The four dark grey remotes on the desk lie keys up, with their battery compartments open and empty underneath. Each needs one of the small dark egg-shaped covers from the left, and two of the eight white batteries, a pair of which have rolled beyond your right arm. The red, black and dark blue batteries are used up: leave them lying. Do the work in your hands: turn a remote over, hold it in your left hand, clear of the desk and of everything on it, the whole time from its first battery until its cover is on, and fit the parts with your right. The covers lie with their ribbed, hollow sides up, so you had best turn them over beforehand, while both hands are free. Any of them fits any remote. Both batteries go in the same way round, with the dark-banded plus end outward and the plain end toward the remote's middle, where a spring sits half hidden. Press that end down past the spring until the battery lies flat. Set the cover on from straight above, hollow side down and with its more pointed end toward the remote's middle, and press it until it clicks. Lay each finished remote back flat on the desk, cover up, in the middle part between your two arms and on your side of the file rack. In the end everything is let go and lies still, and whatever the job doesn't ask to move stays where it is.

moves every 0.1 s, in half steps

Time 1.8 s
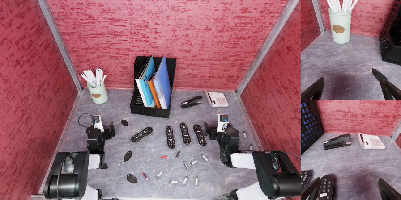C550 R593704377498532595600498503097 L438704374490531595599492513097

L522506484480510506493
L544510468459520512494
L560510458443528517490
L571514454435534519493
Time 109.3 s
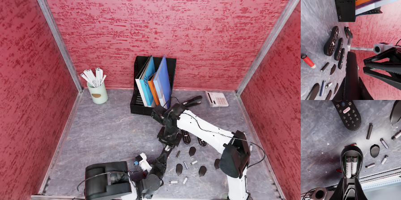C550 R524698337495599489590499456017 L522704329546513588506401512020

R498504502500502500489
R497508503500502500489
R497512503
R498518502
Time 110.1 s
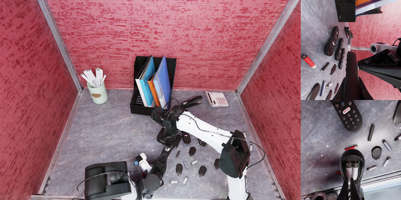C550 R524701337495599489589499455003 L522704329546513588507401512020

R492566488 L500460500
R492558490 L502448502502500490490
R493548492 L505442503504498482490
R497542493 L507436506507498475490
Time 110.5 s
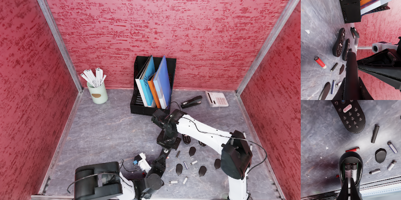C550 R523705336492599490589502454003 L521707329545523586519403515020

R499536494497498495500 L511432506508496471490
R502536492495498493500 L513432507509496469490
R504534493500500500500 L513430505509498469490
R504534493503500507500 L513430505509498469490
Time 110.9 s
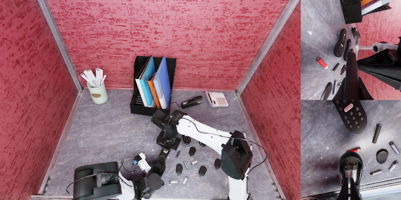C550 R523706336491599491589504454003 L520707329545524586521404516020

R504530493507502514500 L515428505509498467490
R501526496508502518500 L513430507509496467490
R499528496506500518500 L513438507509496469490
R499534494504500517500 L511444506508496471490
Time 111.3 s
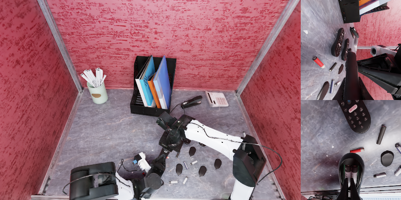C550 R523705336479598500587518454003 L520705329545523586519403515020

R499536494500500510500 L513448507508496473490
R502538492 L513448505508498473490
R506530493491500496500 L515460505508498473490
R510528490487500493500 L516470501505502475490
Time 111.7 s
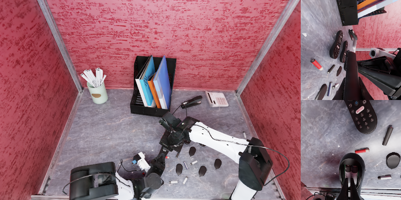C550 R522703337472596504585526454003 L519704330543520588517402514020

R513524488488498491500 L518478502505502477490
R513524486488498489500 L518488500504504480490
R518526483486498487500 L519500498503506484490
R518524483486498487500 L517508496503508488490
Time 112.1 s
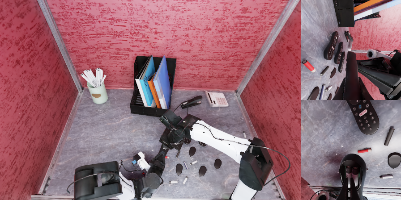C550 R522701339471596505584528454003 L520701331542514590508401512020

R518522483486498487500 L518516494499508494490
R516524481486496487500 L514520493498510498490
R514528481486496489500 L514524491498510502490
R513532478486496489500 L512528490497510505490
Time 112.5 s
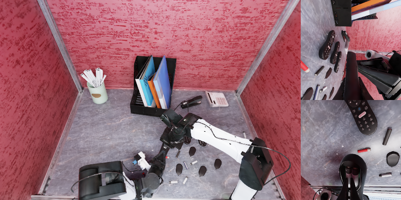C550 R522699339472596505584527453003 L520700331542511590503401511020

R513534478486496489500 L512530490496510507490
R513536478486496489500 L510530490496510507490
R513536478486496489500 L510530490496510507490
R513534478486496489500 L510530490496510509490
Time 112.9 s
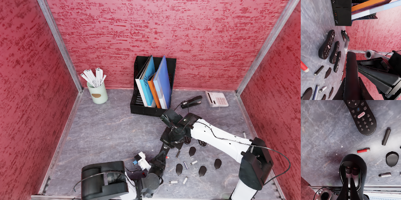C550 R523700339473596504584526453003 L521701331542510590502401510020

R510532480488496489500 L508526491496510509490
R510526484490496492500 L504520493496508509490
R505520485493496494500 L501514494498504508490
R503516488495496497500 L499510496499502506490
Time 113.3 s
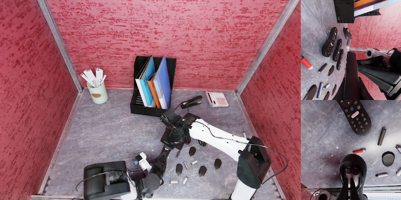C550 R524702338476597502585522452003 L522703330545512588504401512020

R500514490495496497500 L497508497
R500512492496496499500 L494508499
R500512492 L494508499
R497510493 L494506501
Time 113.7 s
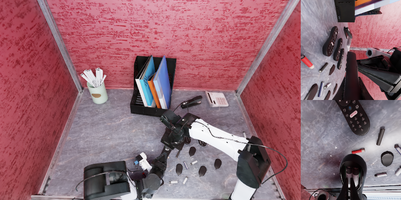C550 R525703338477597501585521452003 L522703330546513588505401512020

R497510493 L494506501
R497508493 L494504501
R497508493 L494504501
R497506495 L494502501
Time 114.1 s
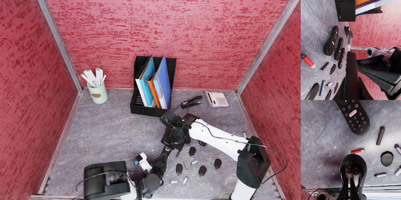C550 R525703337477597500585521452003 L522703330546514588506401512020

R497506495 L495502503
R497504497 L495500503
R498502498 L497500503
L497498503
L497498503
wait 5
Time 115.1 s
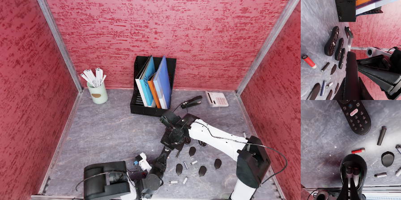C550 R524703337476597500586521453003 L522704329546514588507401512020

R501502496
R500492498 L500500500
R502482498 L500502500
R504454501492498488500
R505428503489498477500
R505424503484496468500 L500506500
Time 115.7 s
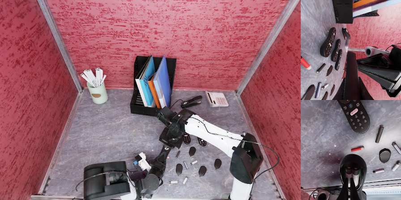C550 R523700338483598494587512453003 L522701330544509589501401510020

R511432498485496466500 L503518497496504507490
R558442504495498474500 L503532495495506515490
R602444511503500484500 L501540494494508519490
R633464518512502492507 L501540494494506519490
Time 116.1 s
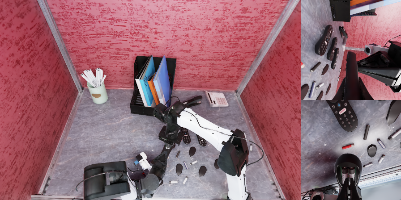C550 R529698337497599484589495455004 L523699330547508588499400510020

R644478535521504496507 L495536497494502517490
R629510540525504499518 L490534500495498515490
R595534551532500505514 L490528500497498514490
R571556558535498508521 L492522500498498510490
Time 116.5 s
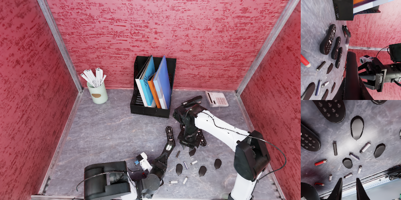C550 R550704336503598481587488452022 L523702329547511587503401511020

R560562566539498508514 L492516500499498506490
R542550570541498511522 L494508501
R527536575541500511515 L496502501
R513516574541500511508
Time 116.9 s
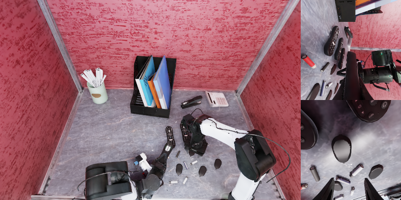C550 R561721337504599484587489453050 L522704329546513588506401512020

R505504571539500510500
R503490564535500509500
R502480560531502509500
R498472557529502506500
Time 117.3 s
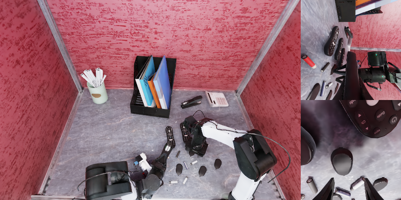C550 R563726339502599489588493453050 L522704329546513588506401512020

R497466553527504506500
R496466546523504505500
R497464544523504505500
R497464542522504505500
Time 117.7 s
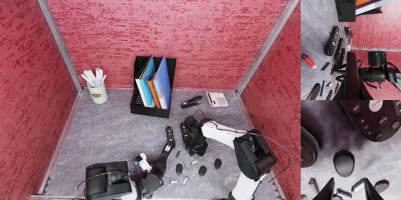C550 R563726340502600490588494453050 L522704329546513588506401512020

R497464542522504505500
R498466538520504504500
R497470532518502504500
R495480523512502503500
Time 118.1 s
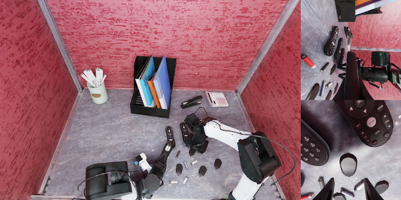C550 R563722344500600498588499452050 L522704329546513588506401511020

R495492513
R497498505
hold
hold
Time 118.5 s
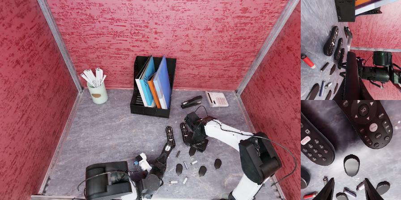C550 R562721346500600500588501452050 L522704330546513588506401511020

R500504498
R500504498
R500504498
R500504498
R500504498
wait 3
R508526502498496500500
R513552507498494500500
R513556505
R511552496498494500500
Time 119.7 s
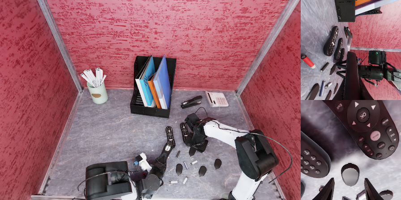C550 R564727347500600500587500451050 L522704330546513588506401511020

R503530497500494500500
R498518498502494502500
R501514496500494500491
R502514490496494499491
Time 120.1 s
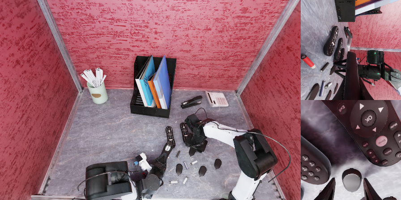C550 R563728348499600502587502452044 L522704330546513588506401511020

R504512489496494499495
R505512487496494499500
R504510489
R502506492
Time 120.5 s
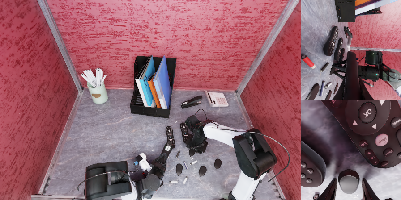C550 R564730346500600500588500453042 L522704330546513588506401511020

R498502498498500500460
R498500500500500500460
R498500500500500500467
R498500500500500500467
R498500500500500500467
R498488500
R498478500
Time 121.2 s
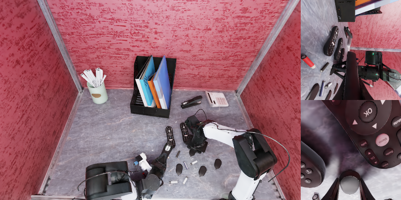C550 R564730346500600500589500454033 L522704330546513588506401511020

R500460498
R498442500
R475396501497500503490
R451356498494500507490
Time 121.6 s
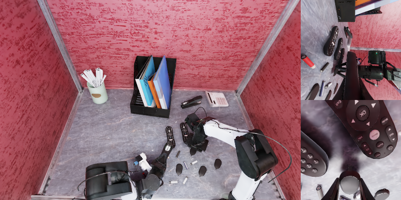C550 R563723347500600498589499454033 L522704330546513588506401511020

R429332489490500510490
R417332468483500511490
R408354450474502507490
R402376440469504504490
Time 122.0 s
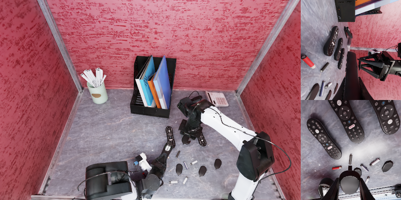C550 R547697350492600498590507457033 L522704330546513588506401511020

R385438437465506501490
R373484434464506498490
R418512446470508496490
R463518463480510496490
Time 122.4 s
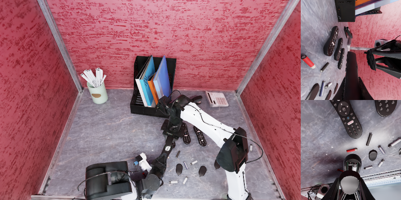C550 R527695343492599485591502460033 L522704330546513588506401511020

R501510478488512497490
R511502488494510499490
R509496494498508500490
R505490497500506502490
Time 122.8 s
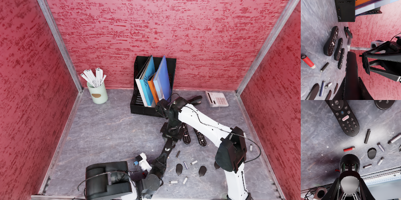C550 R527697341494598482590498457033 L522704330546513588506401511020

R502486498502506502490
R502486498502506502490
R502486498502506502490
R503486497
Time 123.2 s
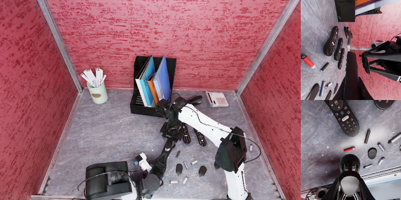C550 R527697342494598482590498456033 L522704330546513588506401511020

R503486497
R502488498
R502492500
hold
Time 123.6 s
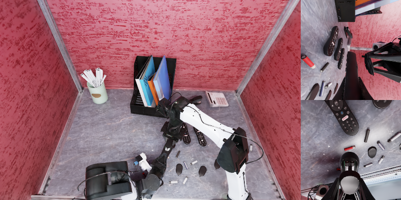C550 R528695341492598483589499455033 L522704330546513588506401511020

hold
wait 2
R498512498
R497520497498498500490
R497524497
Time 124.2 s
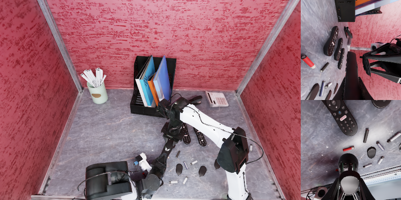C550 R528697341493598482589498455033 L522704330546513588506401511020

R492518500500496500490
R492518500
R492520500
R494518501
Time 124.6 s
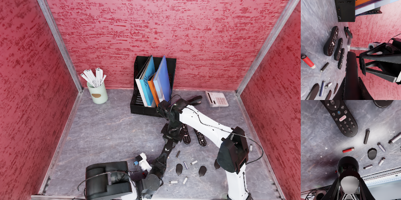C550 R528699341493598482589498455033 L522704330546513588506401511020

R494516501
R492514500
R492514498
R494510499
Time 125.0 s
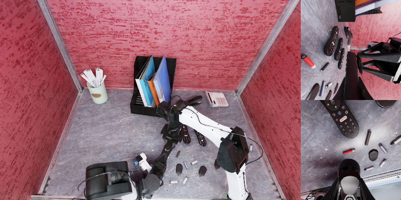C550 R528701341492598482589498455033 L522704329546513588506401511020

R496506499500498500540
R497506497500498500540
R497504497500498500540
R498504498500498500512
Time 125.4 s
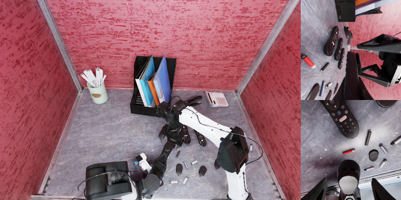C550 R528701341492598482589498455077 L522704329546513588506401511020

R496500499500498500507
hold
hold
hold
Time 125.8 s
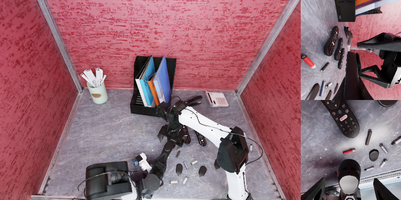C550 R528701341492598482589498455081 L522704329546513588506401511020

hold
hold
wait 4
R500506498498500491500 L500500500517504534490
R501512496495500485500 L500500500533508566490
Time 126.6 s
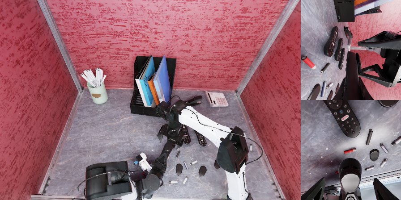C550 R527701341493598482590499456081 L522704329546513588512401508020

R504518493495500476500 L500500500551514599490
R510526490494500470500 L500500500560516619490
R519526488493502466500 L500498500565516626490
R522522490493502466500 L500498498565516626490
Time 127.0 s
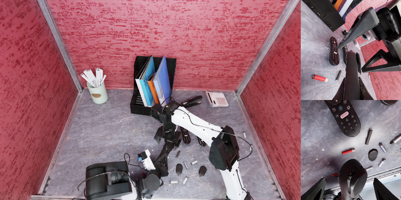C550 R525704340503598479590488459081 L522704330546513588559422481020

R524518493496504471500 L500498498552514601490
R524516491496504472500 L500498498546512590490
R526514491496504472500 L500498498543512585490
R522512494496504479460 L500498498531510564490
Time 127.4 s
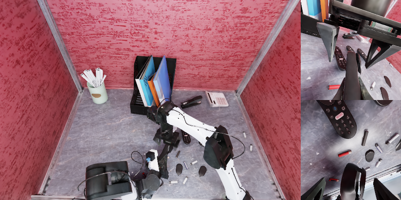C550 R525706340511597478589481459072 L522704330546513588584460463020

R522508492496504481460 L500498498522506541490
R527504487496504483460 L500496498512504521490
R523502489497504485460 L502494498506504509490
R521502490497504487466 L505494497503504505490
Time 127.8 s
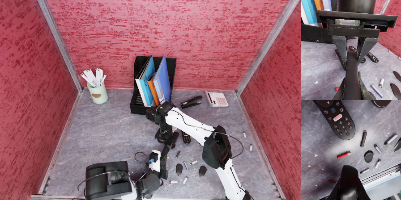C550 R526706340513597478589479459023 L522704330545514588588473460020

R521502490496504489477 L505494497
R521502490496504489477 L505494497
R519502490496504489477 L505494497
R519502490496504489490 L503494497
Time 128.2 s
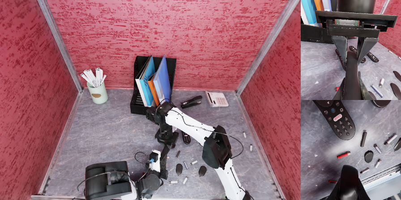C550 R526706340513597478589479459023 L522704330545514588588473460020

R519502490496504489490 L502496498
R518502492496502489490 L502496498
R518502492496502491490 L502496498
R518502492494502491490 L502496498
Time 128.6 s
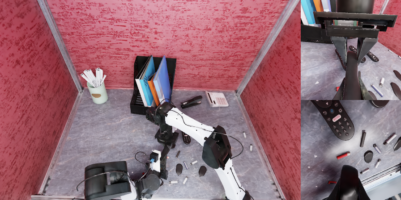C550 R526706340514597479588478458023 L522704330545514588588474459020

R518502492494502491490 L502496500
R516500491493500492490 L502494500
R515500489493500492490 L502494500
R515500489493500492490 L502496500
R515500489493500492490 L502496500
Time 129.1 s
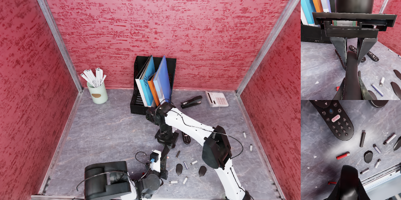C550 R526706340515597479588477458023 L522705330545514588588475459020

R515500489493500492490 L502494500
R515498489493500492490 L502494500
R515498489495498493490 L502494500
R515496489495498495490 L502492500
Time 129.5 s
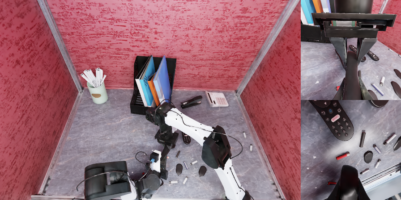C550 R526707339515596478588477458023 L522705330545515588588475459020

R515496489495498495490 L502492500
R515496489495498495490 L502492500
R515496489495500495530 L502492500
R513496488495500495530 L502492502
R512494490495498495524 L500492502
R502486490 L498504502497498495490
